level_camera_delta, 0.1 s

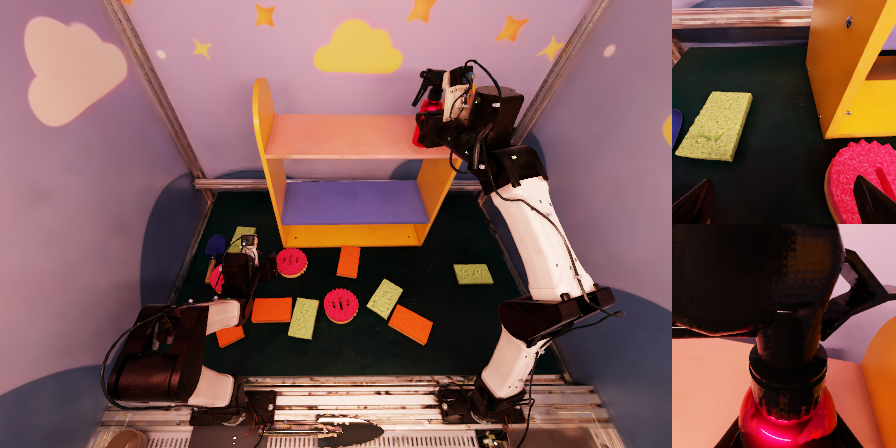R 220 312 576, -25 17 95, 97 1 25, 48. L -243 716 446, 0 43 90, 100 2 -1, 98. Camera 799, 1 78 63, 100 -1 0

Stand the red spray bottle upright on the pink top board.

R494508512503498501456 L500500500
